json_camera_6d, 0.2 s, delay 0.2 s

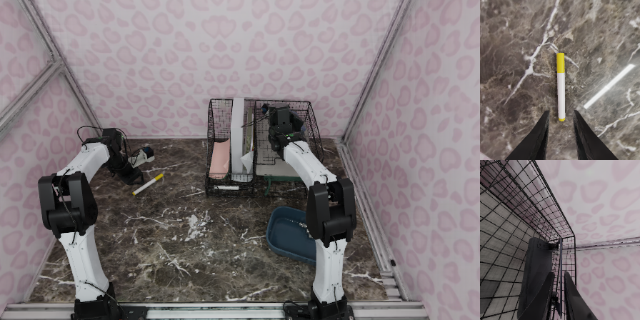R 202 -144 941, 45 -40 80, 48 -65 -60, 12. L -396 74 995, 20 47 86, 71 54 -46, 35. Camera 879, 1 -65 -76
{"right": {"position": [0.202, -0.144, 0.941], "rotation": [-0.753, -0.650, 0.100, 0.478, -0.645, -0.596], "gripper": 0.012}, "left": {"position": [-0.396, 0.074, 0.995], "rotation": [0.678, -0.701, 0.222, 0.707, 0.540, -0.457], "gripper": 0.035}}

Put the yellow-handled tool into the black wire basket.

{"right": {"position": [0.203, -0.143, 0.941], "rotation": [-0.750, -0.652, 0.112, 0.479, -0.653, -0.587], "gripper": 0.000}, "left": {"position": [-0.396, 0.074, 0.995], "rotation": [0.678, -0.701, 0.222, 0.707, 0.540, -0.457], "gripper": 0.036}}
